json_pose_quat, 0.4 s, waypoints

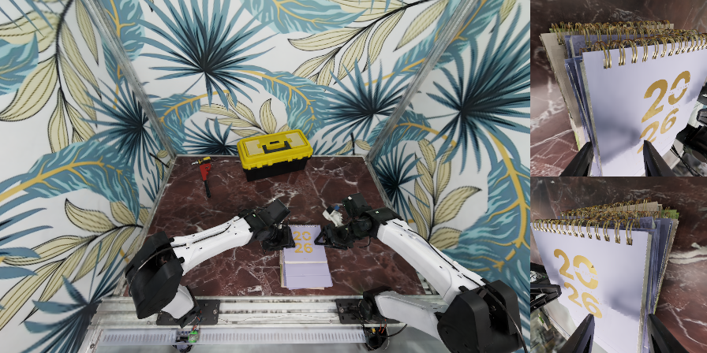R 196 -161 115, -1 57 -82, -1 -82 -57, 49. L 191 -35 107, -4 -55 -83, -1 -83 55, 47. Camera -35 58 797, 62 -2 -78, -1 -100 1
{"right": {"position": [0.196, -0.161, 0.115], "rotation": [0.299, -0.954, 0.003, 0.008], "gripper": 0.049}, "left": {"position": [0.191, -0.035, 0.107], "rotation": [0.288, 0.957, -0.010, -0.020], "gripper": 0.047}}

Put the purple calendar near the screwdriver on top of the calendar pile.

{"right": {"position": [0.192, -0.168, 0.117], "rotation": [0.292, -0.956, 0.005, 0.013]}, "left": {"position": [0.187, -0.027, 0.111], "rotation": [0.286, 0.958, -0.007, -0.006]}}
